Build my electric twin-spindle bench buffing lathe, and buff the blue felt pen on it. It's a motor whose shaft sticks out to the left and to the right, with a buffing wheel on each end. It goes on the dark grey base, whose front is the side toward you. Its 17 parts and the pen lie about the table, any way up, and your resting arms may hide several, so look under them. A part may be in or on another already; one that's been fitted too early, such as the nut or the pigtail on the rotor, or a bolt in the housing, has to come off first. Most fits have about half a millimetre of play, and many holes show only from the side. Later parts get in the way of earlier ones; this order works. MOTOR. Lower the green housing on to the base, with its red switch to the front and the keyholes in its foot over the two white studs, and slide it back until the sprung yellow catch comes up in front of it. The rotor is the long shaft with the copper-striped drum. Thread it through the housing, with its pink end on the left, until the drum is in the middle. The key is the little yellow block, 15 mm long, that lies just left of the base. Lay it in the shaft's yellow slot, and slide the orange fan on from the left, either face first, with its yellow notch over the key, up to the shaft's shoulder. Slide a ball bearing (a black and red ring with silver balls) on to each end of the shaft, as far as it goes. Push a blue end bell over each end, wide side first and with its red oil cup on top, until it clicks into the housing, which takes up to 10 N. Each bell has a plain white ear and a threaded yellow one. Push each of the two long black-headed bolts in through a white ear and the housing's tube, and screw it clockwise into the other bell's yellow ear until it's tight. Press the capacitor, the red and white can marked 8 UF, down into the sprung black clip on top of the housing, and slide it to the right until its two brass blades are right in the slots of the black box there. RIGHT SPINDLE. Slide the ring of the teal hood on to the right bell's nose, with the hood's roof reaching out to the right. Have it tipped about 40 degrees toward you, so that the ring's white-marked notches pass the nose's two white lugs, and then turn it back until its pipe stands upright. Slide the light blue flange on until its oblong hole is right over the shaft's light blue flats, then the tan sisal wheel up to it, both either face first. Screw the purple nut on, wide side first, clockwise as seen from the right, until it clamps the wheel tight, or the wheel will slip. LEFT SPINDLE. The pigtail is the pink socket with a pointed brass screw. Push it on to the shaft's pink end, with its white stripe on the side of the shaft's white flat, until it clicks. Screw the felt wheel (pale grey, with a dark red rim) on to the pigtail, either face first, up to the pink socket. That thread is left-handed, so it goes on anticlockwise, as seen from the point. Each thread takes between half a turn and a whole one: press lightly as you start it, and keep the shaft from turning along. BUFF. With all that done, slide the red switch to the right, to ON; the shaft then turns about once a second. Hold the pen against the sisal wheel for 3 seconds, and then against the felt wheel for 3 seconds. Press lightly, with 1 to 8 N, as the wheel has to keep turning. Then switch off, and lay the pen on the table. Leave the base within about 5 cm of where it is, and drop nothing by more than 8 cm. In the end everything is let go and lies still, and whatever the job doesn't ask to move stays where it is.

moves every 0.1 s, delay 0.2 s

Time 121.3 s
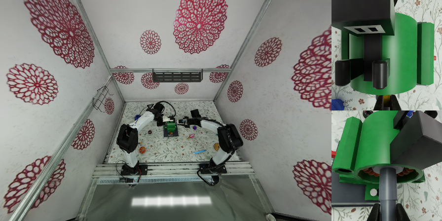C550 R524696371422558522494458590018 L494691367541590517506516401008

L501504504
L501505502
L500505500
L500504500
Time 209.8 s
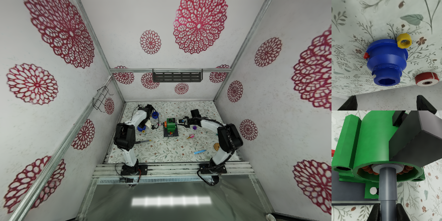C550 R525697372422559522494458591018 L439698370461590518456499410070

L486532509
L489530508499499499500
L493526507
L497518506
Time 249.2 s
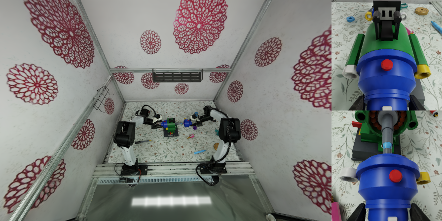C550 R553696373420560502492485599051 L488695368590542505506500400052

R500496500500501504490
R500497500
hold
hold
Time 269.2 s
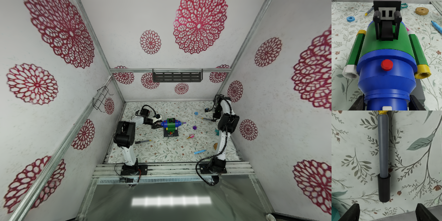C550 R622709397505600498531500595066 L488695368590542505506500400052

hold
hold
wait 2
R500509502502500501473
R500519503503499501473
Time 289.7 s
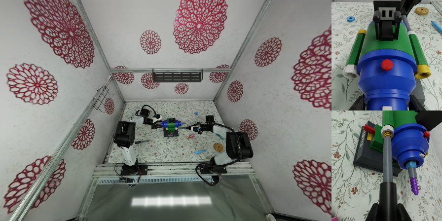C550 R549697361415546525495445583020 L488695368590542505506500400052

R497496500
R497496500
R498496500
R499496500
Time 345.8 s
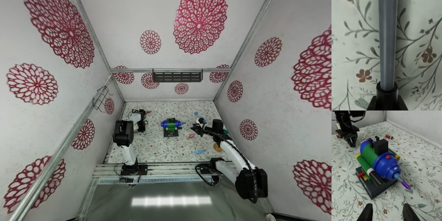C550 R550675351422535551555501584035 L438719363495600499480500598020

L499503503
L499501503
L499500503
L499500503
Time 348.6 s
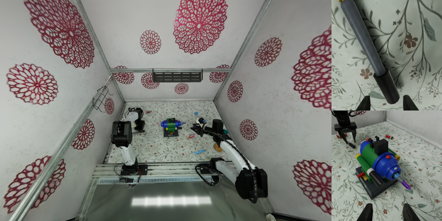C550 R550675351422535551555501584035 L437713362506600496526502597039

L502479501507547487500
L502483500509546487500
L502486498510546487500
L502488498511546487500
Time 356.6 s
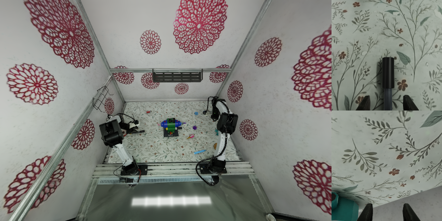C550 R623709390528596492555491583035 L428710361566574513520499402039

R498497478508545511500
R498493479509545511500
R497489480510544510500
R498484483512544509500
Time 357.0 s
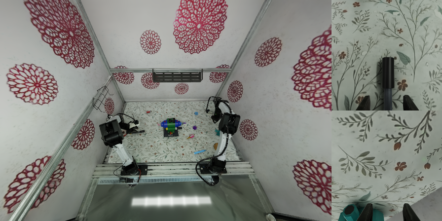C550 R625712384517598487585493552035 L428710361566574513520499402039

R499483484512542508500
R500484486512540508500
R500487489511532507500
R500488491510526505500
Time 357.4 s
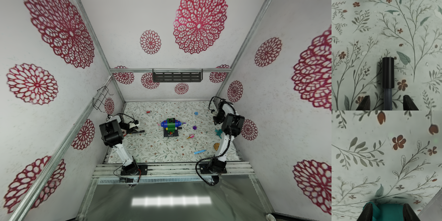C550 R625711377506599487599496515035 L428710361566574513520499402039

R498489497509517504500
R498488501508510503500
R498489504507506502500
R499489503506504502500
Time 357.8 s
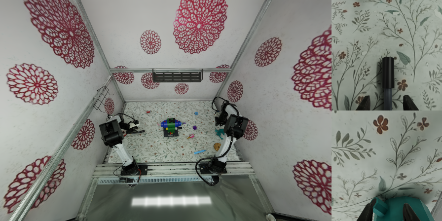C550 R626711374502599490600498495035 L428710361566574513520499402039

R499489502506503502500
R499489502506503502500
R499490501505502502500
R500493501504501501500
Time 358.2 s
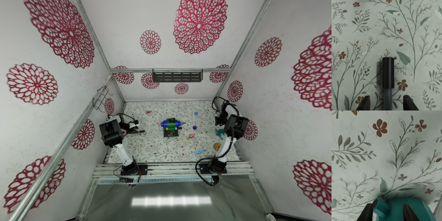C550 R625710374500600492600499493035 L428710361566574513520499402039

R500498500
hold
R500502500
hold
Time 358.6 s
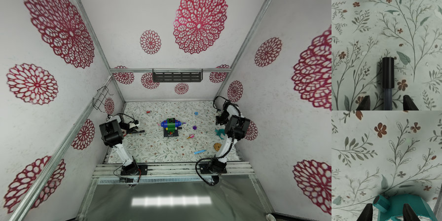C550 R625708374499600495600500492035 L428710361566574513520499402039

hold
R497488500500499501500 L498503499496498512500
R494475500500498502500 L495506498491495524500
R487463503505495503500 L499502500491496535500
R482456506510491505500 L501495504494496541500
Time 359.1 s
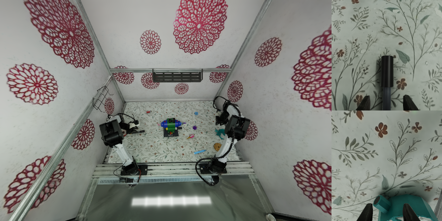C550 R625706375499600496600501492035 L428711359560579509521495402039

R467461499515486508500 L504492507496497541500
R455466495520482510500 L505492508498497540500
R442474488524478512500 L504494509499498532500
R435478490528475514500 L503492512501499526500
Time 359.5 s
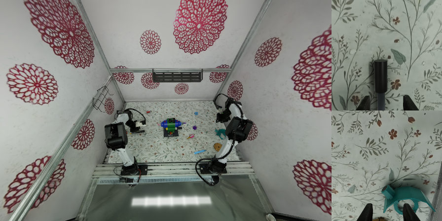C550 R619695373493599508600507500035 L435710359527596500518495402039

R433479494532474514500 L497490514503498517500
R434478498534474515500 L492491512504497511500
R434477499535474515500 L491494509503497506500
R434475500536474515500 L493495508503498504500
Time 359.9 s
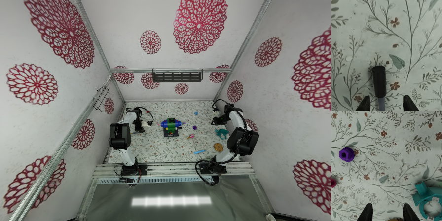C550 R599689364475593529595518524035 L438709360508600498517497401039

R434474498536474515500 L495495509503498503500
R434473497536475515500 L496495509503498502500
R434471497536475515500 L497496509503499502500
R435470496536475515500 L498498506
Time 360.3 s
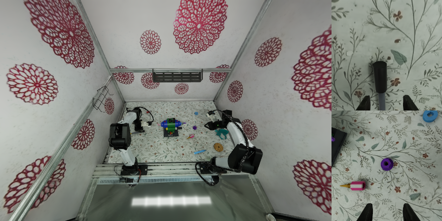C550 R580684358454575547584520550035 L436708360505600499519498402039

R436470494534476515500 L499499504
R438471492533476514500 L500500503
R447475493528480512500 L501500503
R457479495523483510500
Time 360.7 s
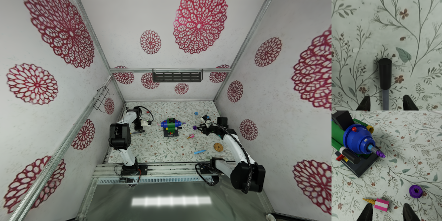C550 R560680352434553553567511573035 L436707362504600500519500402039

R474481501516490507500
R486483505511494505500
R493486506508497504500
R494490505506497503500
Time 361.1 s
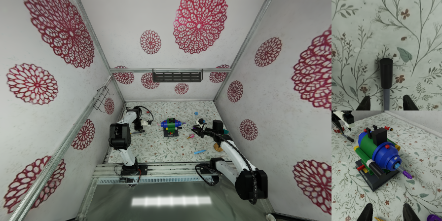C550 R551677350424540551557504582035 L436707362504600501519500402039

R495492504505497502500
R495493503504498502500
R496495503503498501500
R497498502
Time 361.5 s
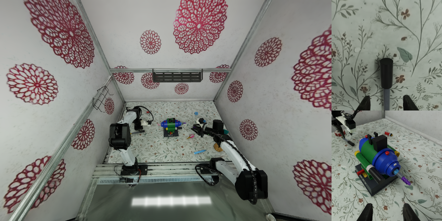C550 R550675351423537552556501583035 L436707362504600501519500402039

R498500501
hold
hold
hold
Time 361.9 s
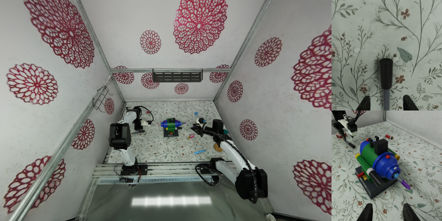C550 R550675351422535551555500584035 L436707362504600500519499402039

hold
L499511502501499499500
L499521505502499499500
L501531503
L503536498499500499500
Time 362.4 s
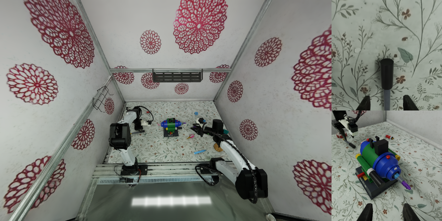C550 R550675351422535551555500584035 L436709363504600502519501402039

L503531497
L503523498
L502514498
L502508498
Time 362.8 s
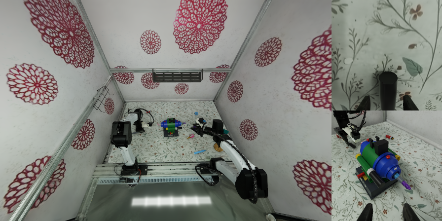C550 R550675351422535551555500584035 L436718362504600500520499402039

L501506497
L501506496
L501506495
L502506494
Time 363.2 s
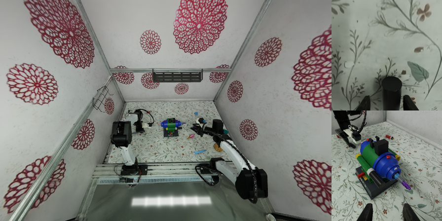C550 R549675351422535551555500584035 L436719363504600502520501402039

L502505494
L501503497
hold
hold
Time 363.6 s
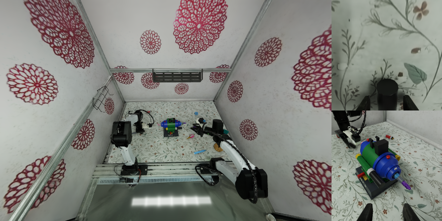C550 R549675351422535551555500584035 L436720362504600501520500402039

hold
hold
hold
L501500499499500500461
L500500499499500500461
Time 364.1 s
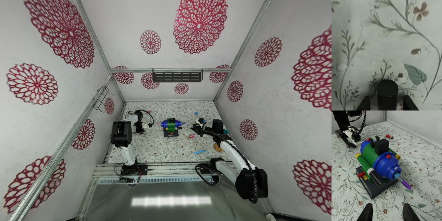C550 R550675351422536551555501584035 L436720362505600501520500402039

L500500499499500500482
L500500499499500500481
L500500500500500500481
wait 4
L500488499499497500490
L501476498499493500490
L501473501500485500490
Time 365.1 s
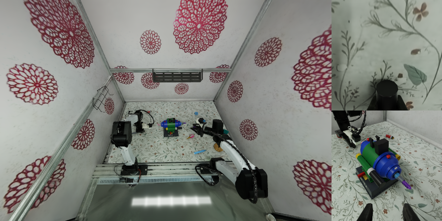C550 R550675351422536551555501584035 L436720362505600501520500402020

L501473504501479500490
L503478504502470501490
L504481505502464501490
L504483506502459501490
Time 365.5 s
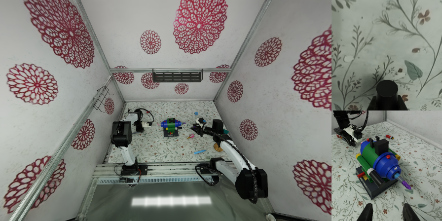C550 R550675351422536551555501584035 L436716362505600498537497407020

L503483508502456502490
L502484509502454502490
L502486509502454502490
L502488508501453502490
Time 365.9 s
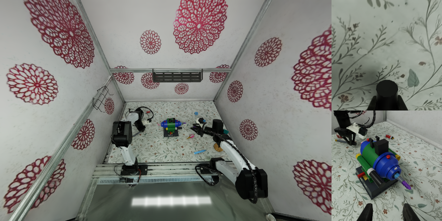C550 R550675351422536551555501584035 L438715363505600498570496429020

L501490508501453503490
L501491508501453503490
L501493507500453503490
L500493507500452504490
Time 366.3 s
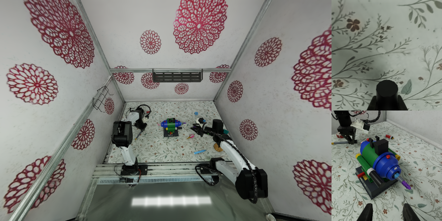C550 R550675351422536551555500584035 L440713364505600499594495466020

L499493508500452504490
L499493508501452504490
L499493508501453504490
L499493507501453504490
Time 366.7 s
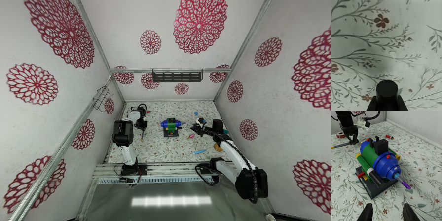C550 R550675351422536551555500584035 L442713365505600499599496510020

L499493508501453505490
L499493507501453505490
L498493507501452505490
L498493506501452505490
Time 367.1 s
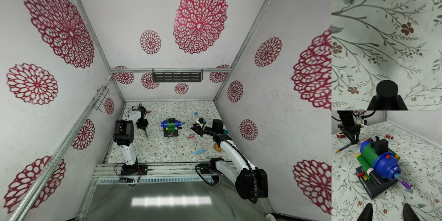C550 R550675351422536551555500584035 L444712366504600499585497552020

L497493506501452505490
L498493506501453505490
L498493506501453505490
L498494506501453505490
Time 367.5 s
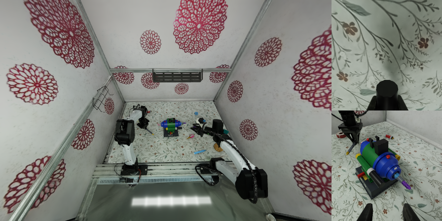C550 R550675351422536551555500584035 L445712368503600499554499584020

L498494505501453505490
L498494505501457505490
L498493506501460505490
L497496507502468505490
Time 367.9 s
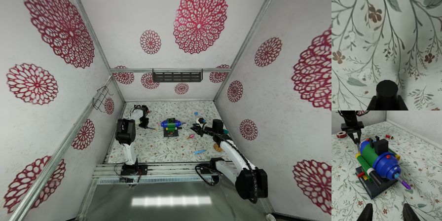C550 R550675351422536551555500584035 L446712369502600499513500599020

L497500507503475505490
L495510503501483505490
L495519501500489505490
L494517499500494504490
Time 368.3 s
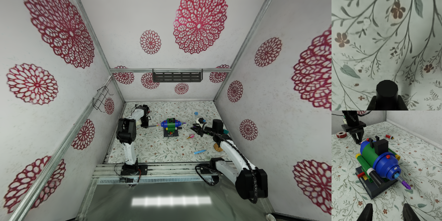C550 R550675351422536551555500584035 L447712371500600500486500599020

L494511498500497504490
L494502500501498504490
L495499502502499504490
L494499500501499504490
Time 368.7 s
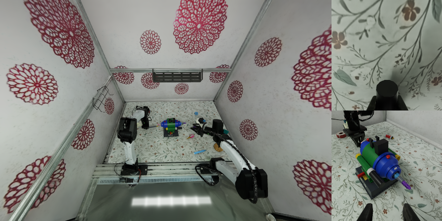C550 R550675351422536551555500584035 L447717371500600499481501598020

L494499500501500504490
L495499499500500503490
L497499499
L498499499
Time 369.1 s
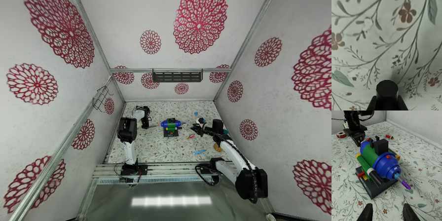C550 R550675351422536551555500584035 L446717371498600500480500598020

L499499498
hold
hold
hold
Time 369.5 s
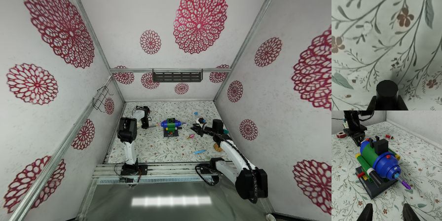C550 R550675351422536551555500584035 L446717371497600500480500598020

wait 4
L500501500
L500504500
L500506501
L501508501
L500509503
L499510503501499500490
L499508504
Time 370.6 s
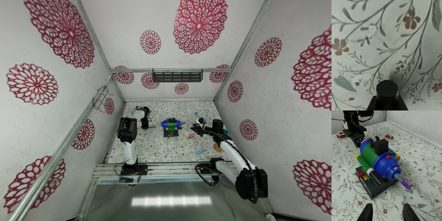C550 R550675351422536551555500584035 L445718370497600498480501598020

L499507505
L499506505
L499506504
L499506504
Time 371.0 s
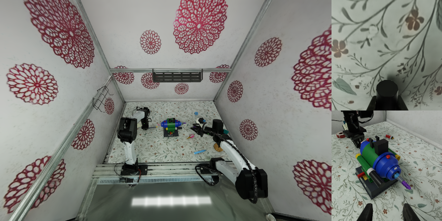C550 R550675351422536551555500584035 L446719370497600499480501598020

L499505504
L499505503
L499504502
L500503501
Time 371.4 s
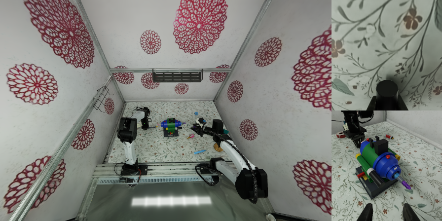C550 R550675351422536551555500584035 L446719370497600499480500598020

hold
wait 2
L500500500500500500520
L500500500500500500520
L500500500500500500517
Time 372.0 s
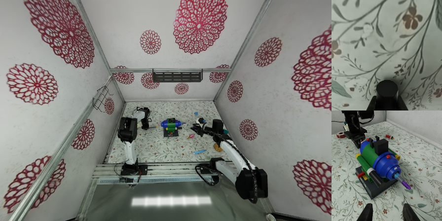C550 R550675351422536551555500584035 L446720371497600499480500598022

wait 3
L500500498
L499500497499500500500
L502492496499502500500
L504484497499504499500
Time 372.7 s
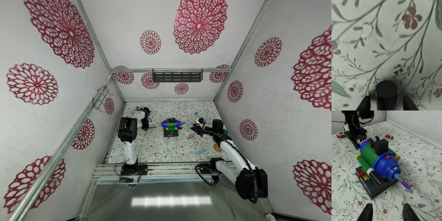C550 R550675351422536551555500584035 L446720371497600499480500598039

L504476499499509498500
L503469502501513496500
L503469503502522492500
L503473500502529490500
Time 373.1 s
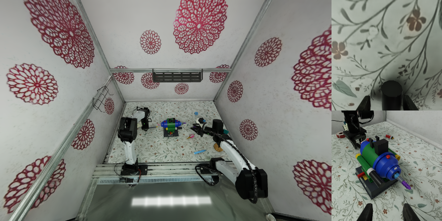C550 R550675351422536551555500584035 L446718370497600497484502599039

L501473498502535487500
L500472500503539485500
L500472502504542484500
L501471503505544484500
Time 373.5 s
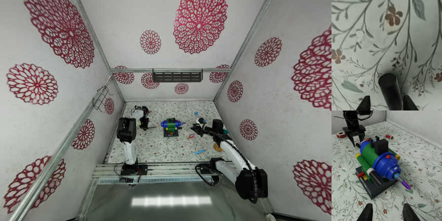C550 R550675351422536551555500584035 L445716369504600495512505599039

L503473502507545483500
L503475501508546483500
L503479500510545483500
L503480501512545482500
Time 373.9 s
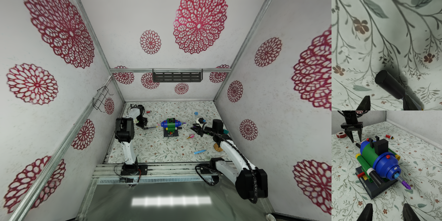C550 R550675351422536551555500584035 L443712369516598493550498587039

L503482501514544482500
L503482502516544482500
L502483503518543482500
L502483504518543481500
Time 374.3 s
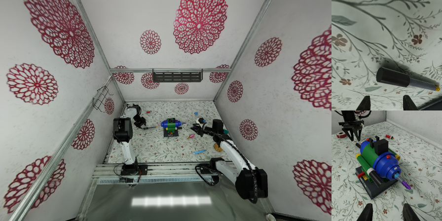C550 R550675351422536551555500584035 L441710368528596492578482560039

L502484504520542482500
L503486505522541482500
L504489504524540482500
L504490504525540482500
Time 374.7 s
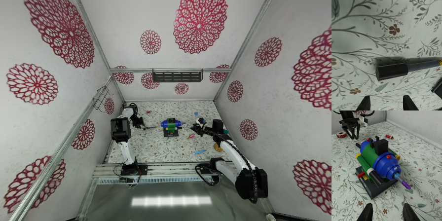C550 R550675351422536551555500584035 L439708368538592494590464523039

L504492502526539482500
L504494501527538482500
L504495500529537482500
L504495502530536483500
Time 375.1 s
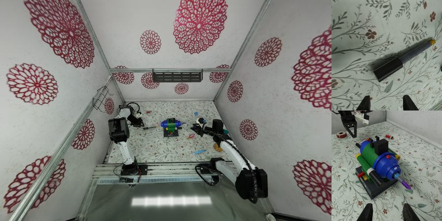C550 R550675351422536551555500584035 L438707369549587498586452482039

L504496504533535484500
L503496507535534484500
L503497507537533485500
L503497507539531486500
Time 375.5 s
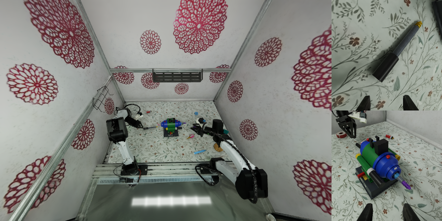C550 R550675351422536551555500584035 L436708368558581501568452444039

L503498506540530487500
L503498506541529487500
L502497507540526487500
L501498507538524487500
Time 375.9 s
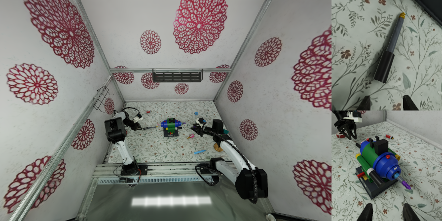C550 R550675351422536551555500584035 L435711367567574507543469416039

L502498506531518488500
L502497506525514489500
L504493506518509491500
L505491506513505492500
